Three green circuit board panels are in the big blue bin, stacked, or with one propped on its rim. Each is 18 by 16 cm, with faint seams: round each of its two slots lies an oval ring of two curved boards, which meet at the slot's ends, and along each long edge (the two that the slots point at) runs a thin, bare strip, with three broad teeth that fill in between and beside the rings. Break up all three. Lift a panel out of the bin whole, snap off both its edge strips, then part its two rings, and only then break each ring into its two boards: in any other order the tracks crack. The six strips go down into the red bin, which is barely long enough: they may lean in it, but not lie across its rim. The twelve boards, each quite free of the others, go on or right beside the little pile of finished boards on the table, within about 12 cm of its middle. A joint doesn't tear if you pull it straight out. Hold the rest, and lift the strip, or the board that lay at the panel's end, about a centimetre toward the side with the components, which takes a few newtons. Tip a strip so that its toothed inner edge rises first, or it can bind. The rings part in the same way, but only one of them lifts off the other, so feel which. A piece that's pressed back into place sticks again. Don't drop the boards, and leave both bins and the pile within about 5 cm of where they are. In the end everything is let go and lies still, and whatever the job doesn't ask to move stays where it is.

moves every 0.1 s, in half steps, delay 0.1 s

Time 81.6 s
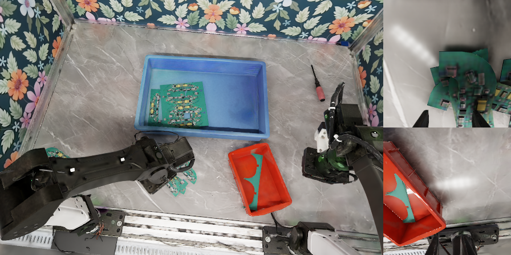C567 R584670286500600500596500473018 L478701291498600500576502565043

L428472541502496496505
L422490535500498500500
L419496528500500502500
L420496525502502500500
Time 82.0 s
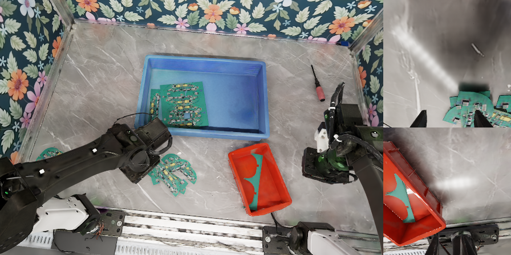C567 R584670286500600500596500473018 L465699298499600499571502570047

L422494523504502498500
L422494519504502498500
L421494515
L419494514504504498500
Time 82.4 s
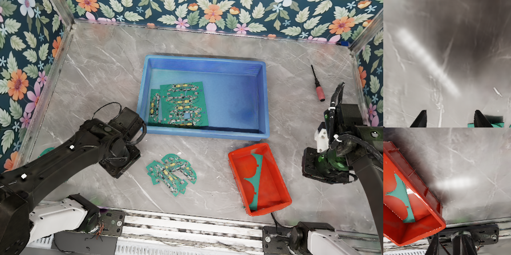C567 R584670286500600500596500473018 L451699301499600498568502574047

L419494514504504500500
L419496514504504500500
L419496514504506500500
L417496514506506499500
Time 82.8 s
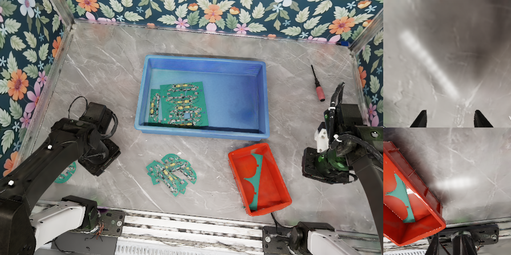C567 R584670286500600500596500473018 L437699302500600497563502577047

L417496516506508499500
L417496516506508501500
L417496514506508501500
L415496514506508501500
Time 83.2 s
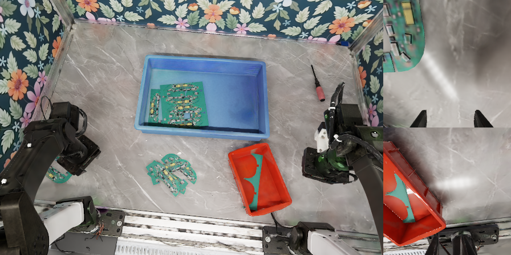C567 R584670286500600500596500473018 L423700302502600496560503580047

L414494520508508503500
L412490520511508505500
L407488517513506507500
L409488513513506507500
